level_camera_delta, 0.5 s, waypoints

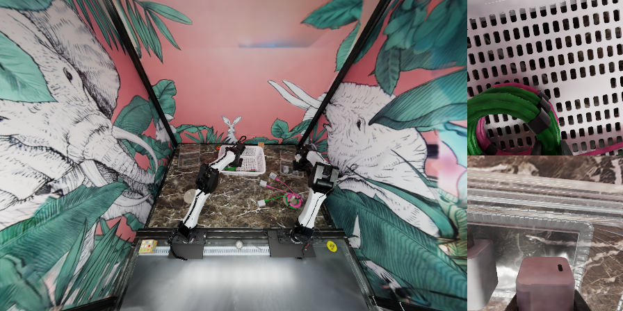R 492 853 556, 2 99 13, 99 0 -16, 35. L 28 841 591, 6 95 30, 98 1 -20, 14. Camera 900, 1 77 63, 100 -2 0

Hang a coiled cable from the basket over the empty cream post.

R483427490511491492484 L496404498503498498493
